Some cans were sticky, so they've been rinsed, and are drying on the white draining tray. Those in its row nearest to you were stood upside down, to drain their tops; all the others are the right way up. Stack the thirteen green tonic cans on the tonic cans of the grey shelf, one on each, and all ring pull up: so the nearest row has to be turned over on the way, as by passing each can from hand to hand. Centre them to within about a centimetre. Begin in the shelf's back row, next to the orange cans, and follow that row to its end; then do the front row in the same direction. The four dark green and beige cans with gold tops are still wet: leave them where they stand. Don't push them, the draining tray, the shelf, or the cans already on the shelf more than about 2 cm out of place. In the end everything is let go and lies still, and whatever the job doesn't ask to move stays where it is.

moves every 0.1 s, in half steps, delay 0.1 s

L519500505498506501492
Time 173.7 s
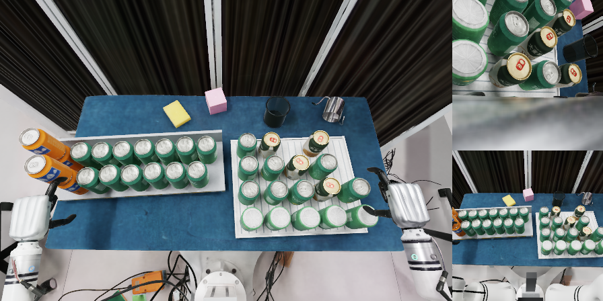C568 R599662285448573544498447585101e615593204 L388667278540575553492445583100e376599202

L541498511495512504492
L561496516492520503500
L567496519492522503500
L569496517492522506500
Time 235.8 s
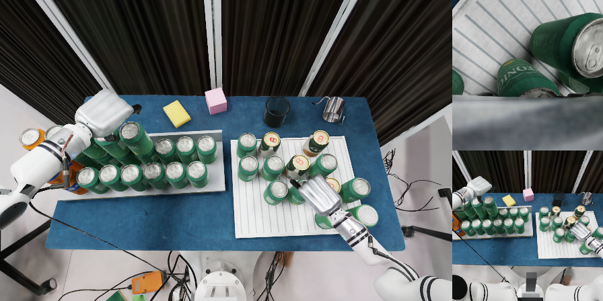C568 R561685289480596519431473567085e610600222 L433636321509599511562486577076e398554227

R500500500500500500460 L500498500501500502511
R500500500500500500460 L500500500501500502511
R500500500500500500460 L502500499499500498507
R500500500500500500460
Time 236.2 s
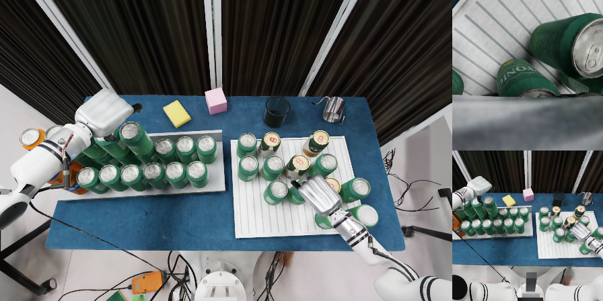C568 R561685289480596519431473567064e610600222 L433636321510599511562486577085e398554227

R500500500500500500460
R500500500500500500460
R500478500 L490502493
R500456500 L480502487502498499500
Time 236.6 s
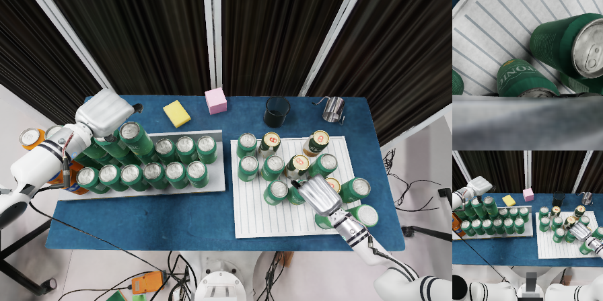C568 R561685288480596518431474567064e610597222 L432636321509599511562486577085e398554226

R500432507 L477500483
R499422508 L476502478502498499500
R499420508 L476502478503498498500
R500422497 L477504477
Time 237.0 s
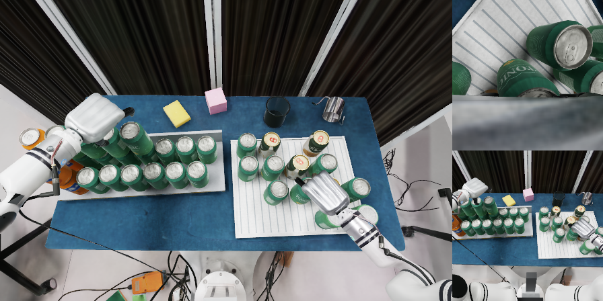C568 R561672288480596517431474567064e610585220 L427636317510599513561484578085e396553224

R501422489500502497490 L479502479
R501422484499502496490 L477500480502500499500
R498446494 L486500485
R483450508506500498490 L484502482
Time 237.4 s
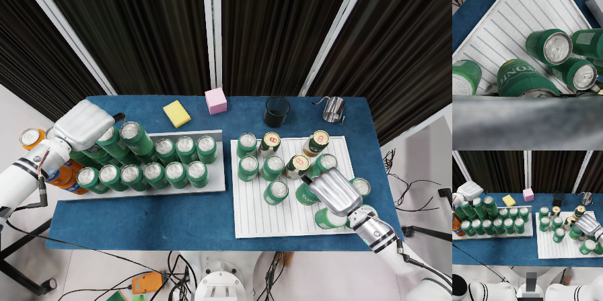C568 R562659285483597517431476568064e608572217 L422636313510598514560483578085e395553221

R465442514506500498490 L477502477502500499500
R464444515507500500490 L477502480
R456462521507500502490 L483502481500500497500
R445472527506500505490 L481500479502500496500
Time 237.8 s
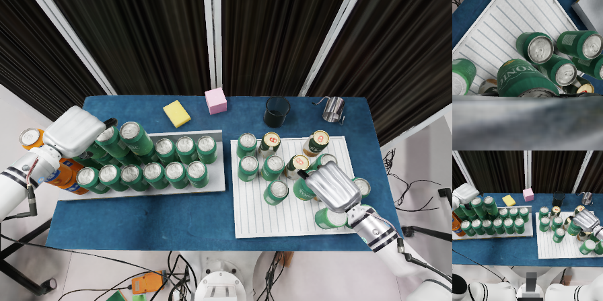C568 R556651288485597519431475568064e606567218 L419636310512598515560481578085e394553218

R429474532508496507490 L476502478
R429480532508496507490 L478502481
R429484532506498508490 L481500482502500499500
R429486532506498508490 L479500483
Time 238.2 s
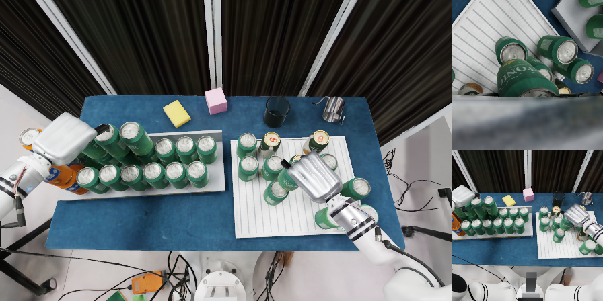C568 R543649294481596523431471566064e604571225 L414636306513598516559479578085e393552216

R429486532506498508490 L481502482
R428486531505498506490 L482500483502498499500
R428484531505500506490 L481500485
R428484528505500506490 L484502482
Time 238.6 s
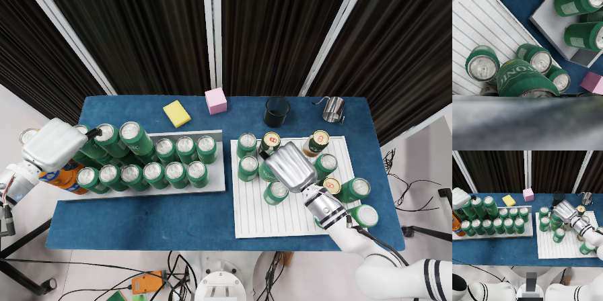C568 R529648300478594525431467565064e599577236 L410636303513598518558478579085e393552214

R428484528504500505490 L482500483
R428484528 L482500483502500499500
R427484526505502504490 L482500483
R428486525505502504490 L482502483
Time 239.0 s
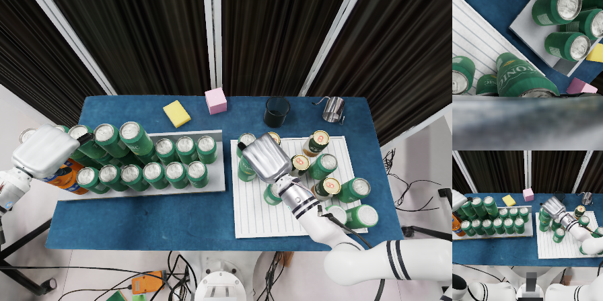C568 R515647305477594526432466565064e589581246 L406636299514597518557477579085e392553213

R427486523502502503490 L483500485502498499500
R428484525502504503490 L482500483
R427482523 L484500482
R427484521501504502490 L484500482
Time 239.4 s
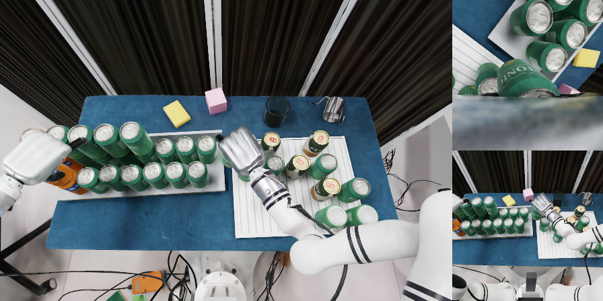C568 R501646309477594526434465567064e576584255 L403637296514597519556476579085e392553212

R427484521501506502490 L482500483
R425484520501504502490 L482502483502500499500
R427484521500504500490 L482500483
R427484521500506500490 L484502482
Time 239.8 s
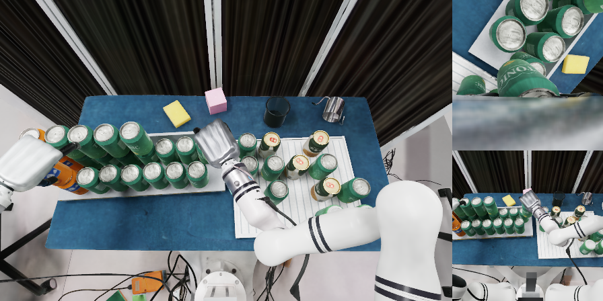C568 R487645313479594526437466570064e561585259 L399636293514597520556475579085e391553210

R425486517500506500490 L484502482
R427486516499506498490 L483502481502498499500
R428486515497504500490 L483502481
R425488515498504501490 L484502479
